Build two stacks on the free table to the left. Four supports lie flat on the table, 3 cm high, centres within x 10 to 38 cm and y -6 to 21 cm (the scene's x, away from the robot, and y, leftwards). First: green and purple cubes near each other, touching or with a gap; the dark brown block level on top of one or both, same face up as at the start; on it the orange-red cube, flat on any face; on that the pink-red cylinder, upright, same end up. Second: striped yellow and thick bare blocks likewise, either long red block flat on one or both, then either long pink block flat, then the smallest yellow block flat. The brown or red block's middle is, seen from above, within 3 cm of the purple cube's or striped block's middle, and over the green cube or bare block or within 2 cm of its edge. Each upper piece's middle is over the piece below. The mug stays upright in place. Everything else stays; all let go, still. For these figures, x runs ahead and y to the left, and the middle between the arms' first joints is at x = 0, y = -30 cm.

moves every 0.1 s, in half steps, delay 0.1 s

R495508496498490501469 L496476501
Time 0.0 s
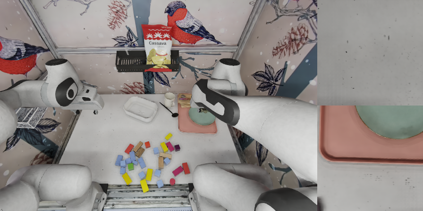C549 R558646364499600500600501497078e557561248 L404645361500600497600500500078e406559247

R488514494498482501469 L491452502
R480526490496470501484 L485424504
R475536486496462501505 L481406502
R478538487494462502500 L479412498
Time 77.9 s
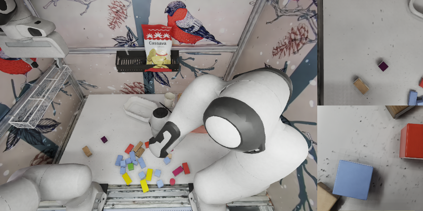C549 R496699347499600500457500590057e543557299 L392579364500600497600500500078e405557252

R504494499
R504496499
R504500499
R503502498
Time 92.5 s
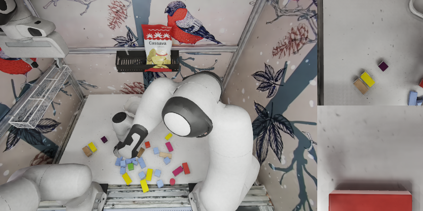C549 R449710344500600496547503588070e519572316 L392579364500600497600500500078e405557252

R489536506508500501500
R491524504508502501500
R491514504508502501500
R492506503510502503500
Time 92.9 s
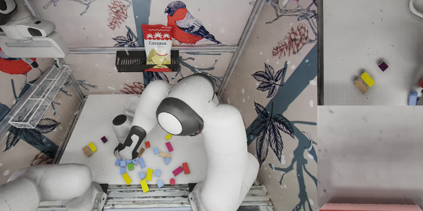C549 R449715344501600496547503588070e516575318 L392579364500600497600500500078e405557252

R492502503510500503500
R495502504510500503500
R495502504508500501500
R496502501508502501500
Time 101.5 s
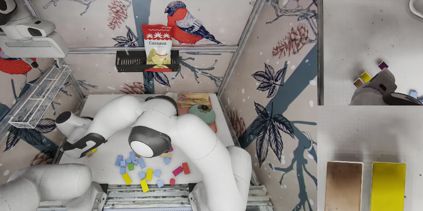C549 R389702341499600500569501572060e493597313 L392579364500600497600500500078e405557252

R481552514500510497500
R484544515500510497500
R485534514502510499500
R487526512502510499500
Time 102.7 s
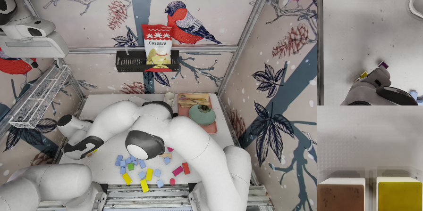C549 R387710343500600500572501569060e490604314 L392579364500600497600500500078e405557252

R497512502
R497508502
R498504504
R498504504
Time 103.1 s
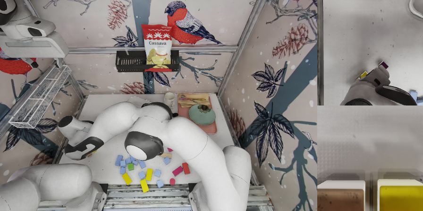C549 R387711342500600499572501569060e489605314 L392579364500600497600500500078e405557252

R498502504
R498502504
R498502504
R498500504
R498500504
R498500504
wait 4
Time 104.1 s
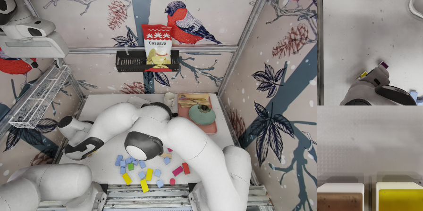C549 R387712343500600501572500569060e489606314 L392579364500600497600500500078e405557252

R500502500500500500518
R500500500500500500518
R500500500500500500514
hold
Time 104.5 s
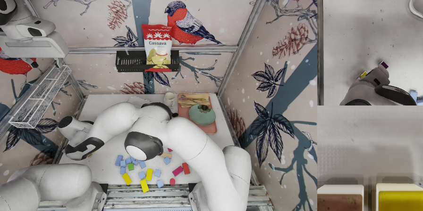C549 R387712343500600501572500569079e489606314 L392579364500600497600500500078e405557252

hold
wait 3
R502486499
R502472499
R502440499
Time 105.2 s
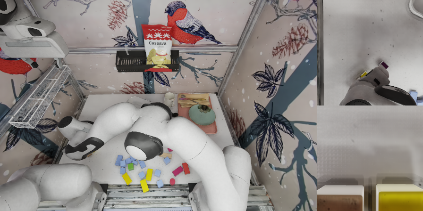C549 R386711343499600501572500569077e489605314 L392579364500600497600500500078e405557252

R505412496
R541396494498502497494
R578390491496506495494
R612418488494508495487
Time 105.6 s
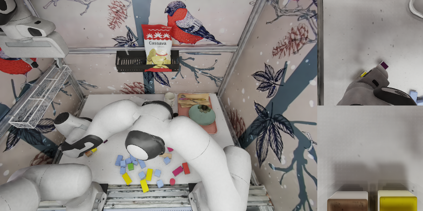C549 R385701345497600503572500569067e492599313 L392579364500600497600500500078e405557252

R636448485492508493487
R644472482491508494494
R614486479490506497496
R610490477490508497492
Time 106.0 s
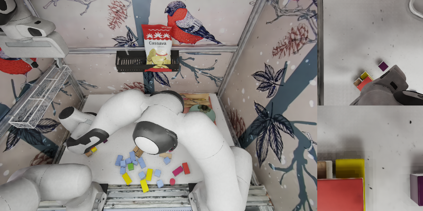C549 R400695346501600503574497567054e499588313 L392579364500600497600500500078e405557252

R609490475489508498493
R618488476490510500510
R596486478490508500500
R603482480490508500500
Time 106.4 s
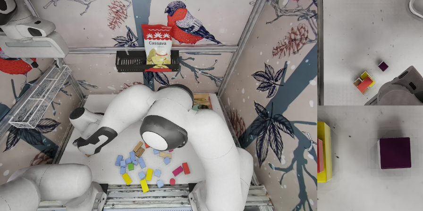C549 R413696345502600502576497565047e506580312 L392579364500600497600500500078e405557252

R606482478490508500500
R616482478491508502500
R597484479491506502500
R603484480491506502500
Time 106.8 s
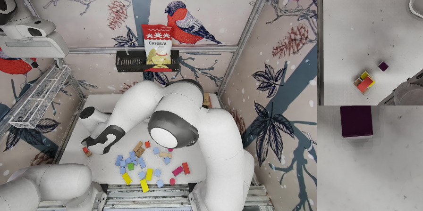C549 R423696345503600502578497562047e511575311 L392579364500600497600500500078e405557252

R607484479491506502500
R617484479491506502500
R597484479491504502500
R603484480491504502500
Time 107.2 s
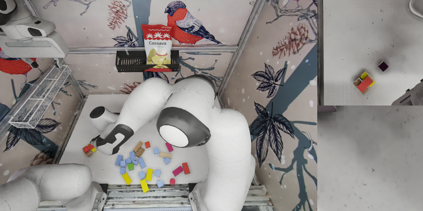C549 R436695345504600500581497559047e518570309 L392579364500600497600500500078e405557252

R606484480491504502500
R616486480491504502500
R597486482493502500500
R601484481494504502500
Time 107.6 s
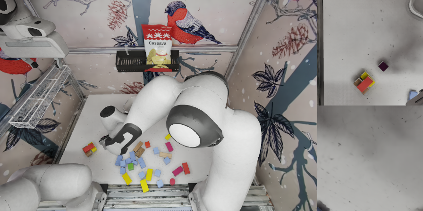C549 R446695344505600499582497557047e523566307 L392579364500600497600500500078e405557252

R604484482494504502500
R616486480492504503500
R597486482494502502500
R602486483494504502500
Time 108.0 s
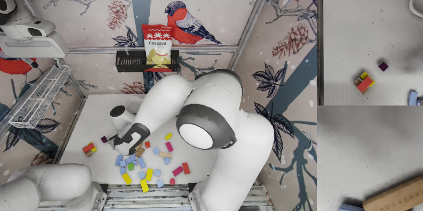C549 R458695344505600498584497555047e528563304 L392579364500600497600500500078e405557252

R605486483494504502500
R615488483494504502500
R596488485494504502500
R602488486495504504500
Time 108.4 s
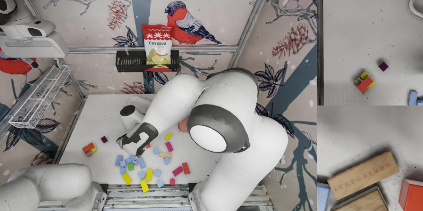C549 R469694344506600496585497552047e534560301 L392579364500600497600500500078e405557252

R605486486495504504500
R618488486495506504500
R598488486497504502500
R601488484497504502500
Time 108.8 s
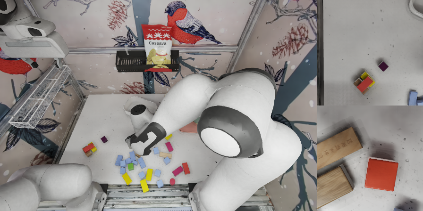C549 R481694344506600495587497550047e539558297 L392579364500600497600500500078e405557252

R604488482497504502500
R615490483495506504500
R596490485495504504500
R596490485496504505500
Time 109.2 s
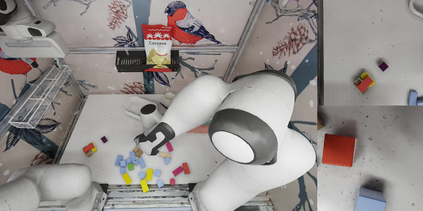C549 R492694344507600494588497548047e544556293 L392579364500600497600500500078e405557252

R590490483498504504500
R588492481498504504500
R584492482498504504500
R574492482
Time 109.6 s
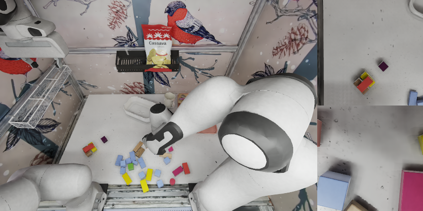C549 R502694344507600493589497546047e548555290 L392579364500600497600500500078e405557252

R565492483498502504500
R556492485
R551494484
R548494484
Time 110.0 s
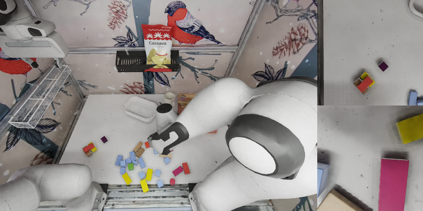C549 R507693344507600493590497544047e551554287 L392579364500600497600500500078e405557252

R545494483497500502500
R545494483
R545494483
R541494484
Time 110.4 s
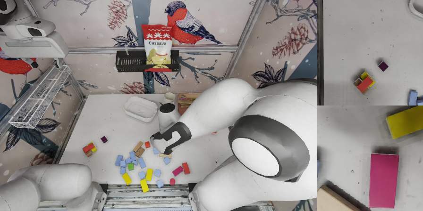C549 R510693343507600493590497543047e552554286 L392579364500600497600500500078e405557252

R535494483
R531494484
R528496484
R524494485
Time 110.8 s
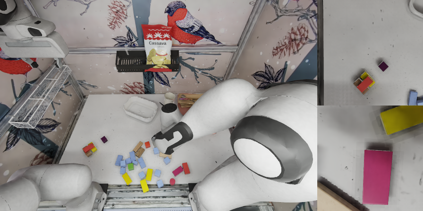C549 R513693343507599492590497544047e553554284 L392579364500600497600500500078e405557252

R516494488
R507494492
R500496497
hold
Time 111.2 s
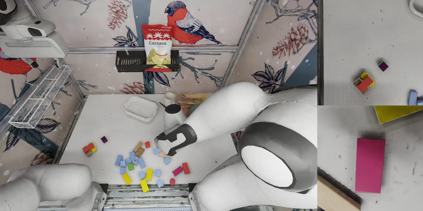C549 R515692341506600492590498545047e555554282 L392579364500600497600500500078e405557252

R496502501
R496504501
R496504501
R496504501
R496504501
R496504501
R496504501
R496504501
R493520510501502502500
R489538518505504504500
R483564530509506506500
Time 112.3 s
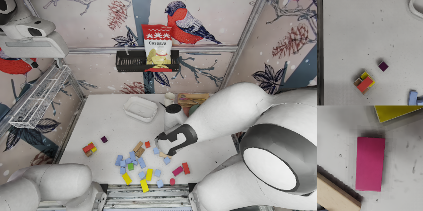C549 R515693342505600493590499544047e554554284 L392579364500600497600500500078e405557252

R482586539512508509500
R485584536509508506500
R487588532506508505500
R489582528505508504500
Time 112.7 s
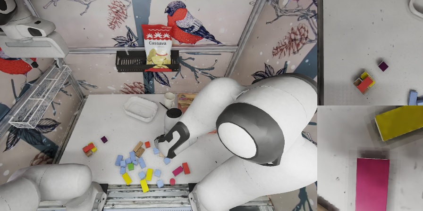C549 R513703345501600498590500543047e547556296 L392579364500600497600500500078e405557252

R489568526507508502500
R492560519506506501500
R494550515506504501500
R490540510
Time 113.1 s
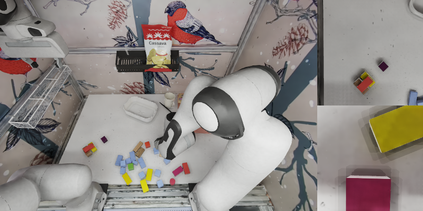C549 R513712348500600499592500540047e539561309 L392579364500600497600500500078e405557252

R489526506
R488516504
R490506503
R491502504
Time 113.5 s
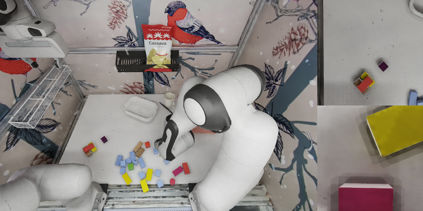C549 R513715348501600499592500540047e536563313 L392579364500600497600500500078e405557252

R492500503
R492500503
R493508500
R494516499
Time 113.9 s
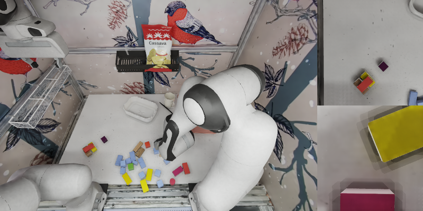C549 R512715349500600500592500540047e536564314 L392579364500600497600500500078e405557252

R498518497
R499522498
R498522501
R498520501
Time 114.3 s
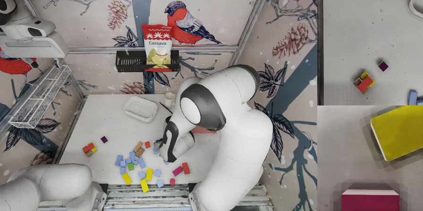C549 R512717349500600501592500539047e534565316 L392579364500600497600500500078e405557252

R497518502
R496514501
R496510501
R496506501
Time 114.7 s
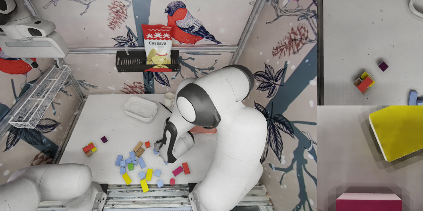C549 R512719349500600501592500539047e533567318 L392579364500600497600500500078e405557252

R497504500
R498502501
hold
R498500501500500500494
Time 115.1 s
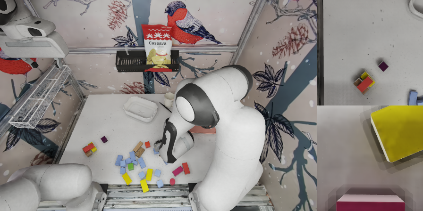C549 R512719349500600501592500540047e533567318 L392579364500600497600500500078e405557252

R498500501500500500494
R498500501500500500487
R500502500500500500487
R500502500500500500487
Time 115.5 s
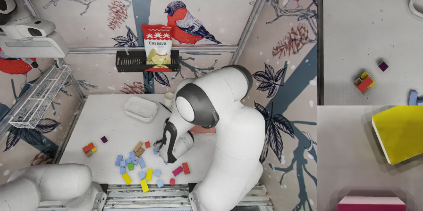C549 R512719349500600501592500540028e533567318 L392579364500600497600500500078e405557252

R500500500500500500487
R500500500500500500494
R500500500500500500494
R500488500500500500494
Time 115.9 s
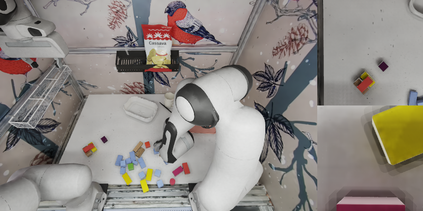C549 R512719349500600501592500540028e533567318 L392579364500600497600500500078e405557252

R500476500500500500504
R500456500
R502434499
R490408497
R480388493
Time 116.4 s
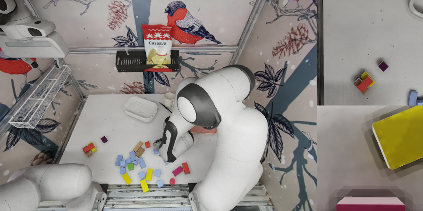C549 R511716350500600501592500540028e535565314 L392579364500600497600500500078e405557252

R477400490
R484422485
R492448483
R498470481
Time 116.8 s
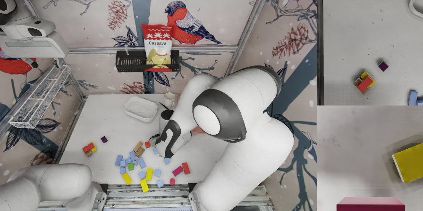C549 R505705351499600502591500541028e540560305 L392579364500600497600500500078e405557252

R498478481
R497480482
R498480484
R500480487
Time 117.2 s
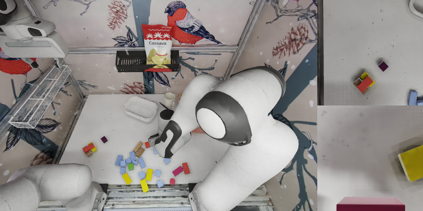C549 R504705350499600502591500540028e541559304 L392579364500600497600500500078e405557252

R502480489
R503480490
R503480490
R503480490
R503480490
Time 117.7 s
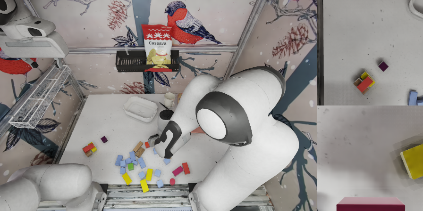C549 R504705349500600501591500540028e541558303 L392579364500600497600500500078e405557252

R502484493
R506490495
R509498496
R509502498
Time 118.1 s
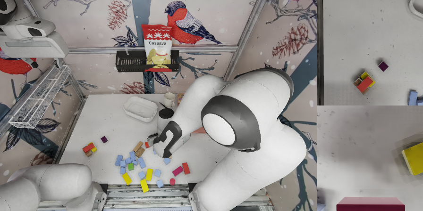C549 R504702348500600501592500539028e543557300 L392579364500600497600500500078e405557252

R507504500
R502504503
R500504503
R498504504
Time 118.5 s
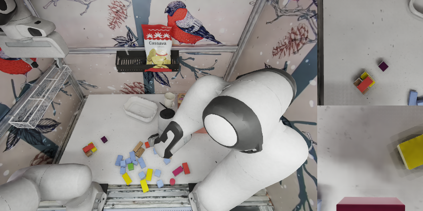C549 R505702348500600501592500539028e543557299 L392579364500600497600500500078e405557252

R497504502
R497504502
R497504502
R497504502
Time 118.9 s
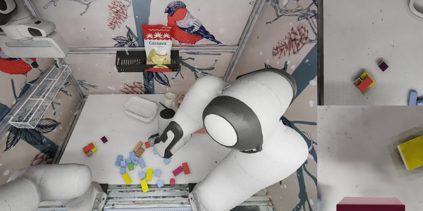C549 R505702348500600501592500540028e543557299 L392579364500600497600500500078e405557252

R497504502
R497504502
R498504501
R478502501500490500500
R459502499498482501500
R432500499499470498500
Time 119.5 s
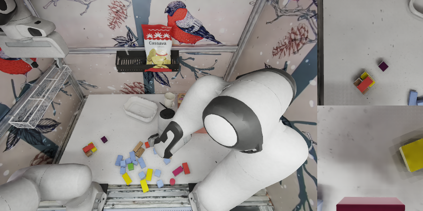C549 R503702348499600501590500543028e543557300 L392579364500600497600500500078e405557252

R410500497499462498500
R419502499498466497500
R415502497498462497500
R413502498496458495500
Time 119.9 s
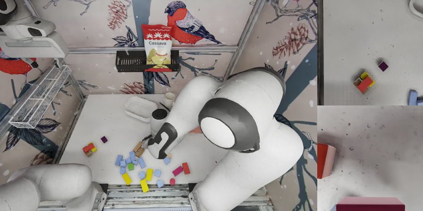C549 R492701347497600502582501557028e540558301 L392579364500600497600500500078e405557252

R426502501498462494500
R420502500498460494500
R413502501500458493500
R426502501500462493500
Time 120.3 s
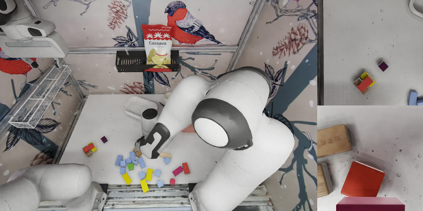C549 R480701347497600501570502572028e536560303 L392579364500600497600500500078e405557252

R418500501500460493500
R416500501500456493500
R427500503501462494500
R420500503502460493500
